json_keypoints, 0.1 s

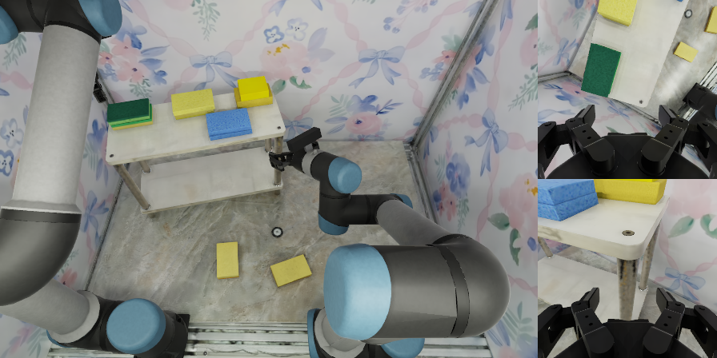R 489 -38 273, 70 50 -51, 59 -81 1, 74. L 462 405 527, 0 0 -100, -85 -52 0, 85. Camera -147 -28 1034, 57 3 -82, 3 -100 -2
{"right": {"points": [405.1, -98.6, 333.7, 461.6, 0.0, 272.8, 516.9, -76.5, 273.4]}, "left": {"points": [462.0, 405.8, 647.3, 417.0, 378.2, 527.5, 506.4, 432.7, 527.1]}}

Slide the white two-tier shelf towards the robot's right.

{"right": {"points": [409.9, -93.8, 331.1, 469.1, 1.1, 270.2, 519.0, -68.1, 270.7]}, "left": {"points": [462.0, 405.7, 647.2, 417.1, 378.3, 527.3, 506.5, 432.7, 527.1]}}
